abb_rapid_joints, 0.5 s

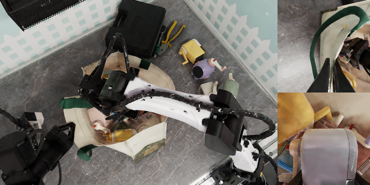R joints 36 126 111 -74 11 85, 364 -78 101, 11 -14 -98, -76 -65 1, 60. L joints -20 87 62 -17 26 -42, 371 96 187, 48 -62 -62, -1 -71 71, 5. Camera 160 1 820, 29 -18 -94, -53 -85 0
T_ROB_R: MoveAbsJ [35.7,125.7,111.1,-74.2,11.3,85.2], vmax, fine, tool0;
T_ROB_R: g_MoveTo 60.0;
T_ROB_L: MoveAbsJ [-20.4,87.1,61.6,-17.4,26.1,-41.7], vmax, fine, tool0;
T_ROB_L: g_MoveTo 4.7;

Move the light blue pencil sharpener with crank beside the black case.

T_ROB_R: MoveAbsJ [35.7,125.7,127.0,-87.4,11.5,85.2], vmax, fine, tool0;
T_ROB_R: g_MoveTo 53.5;
T_ROB_L: g_MoveTo 0.0;
